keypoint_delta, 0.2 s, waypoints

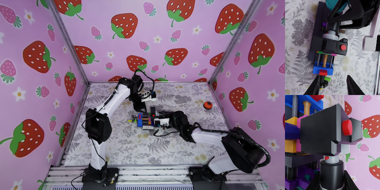R 140 767 460, -47 45 76, 1 -86 51, 36. L 11 690 457, 47 88 -7, 15 -15 -98, 44. Camera 883, 0 77 64, 100 0 0

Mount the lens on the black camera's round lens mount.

R497494500500469518499531481 L501499499500500498497501507
